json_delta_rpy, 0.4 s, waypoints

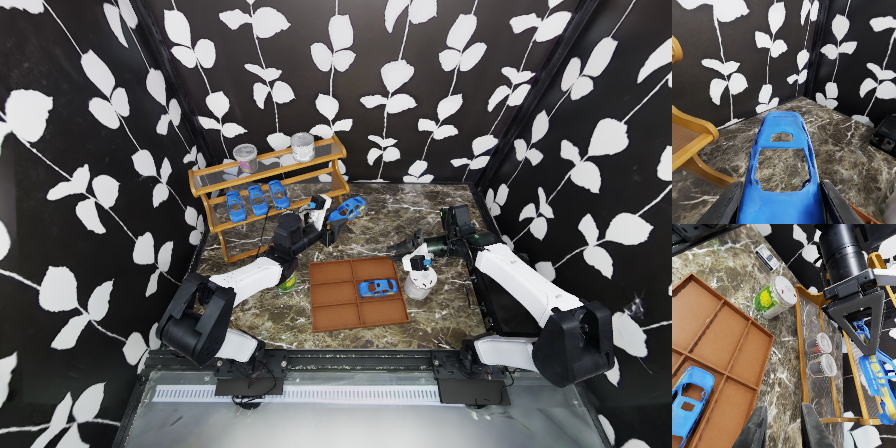R 242 -87 223, 8 91 -41, 67 25 70, 23. L 356 65 242, 68 -73 -9, -72 -69 9, 50. Camera -158 75 873, 61 0 -79, 1 -100 1

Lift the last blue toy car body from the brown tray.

{"right": {"position": {"x": -3.5, "y": -16.6, "z": -109.0}, "rotation": {"roll": -41.3, "pitch": 17.7, "yaw": -30.2}, "grip": 0.62}, "left": {"position": {"x": 69.4, "y": 73.1, "z": -11.7}, "rotation": {"roll": 2.4, "pitch": -1.5, "yaw": 47.2}, "grip": 0.08}}
